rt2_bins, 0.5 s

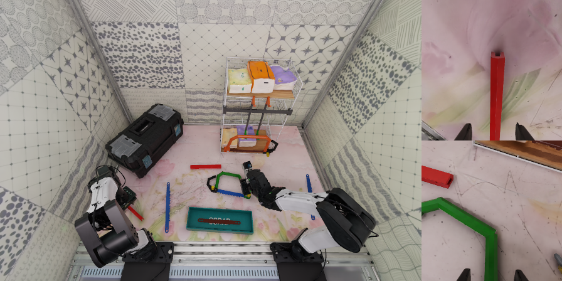R 306 -118 63, 70 23 -67, 32 -95 2, 39. L 165 425 70, -1 3 -100, 83 -56 -2, 40. Camera -119 62 894, 63 -1 -78, 0 -100 1

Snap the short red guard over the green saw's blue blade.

0 128 128 128 128 128 128 146 127 129 128 128 128 128 144
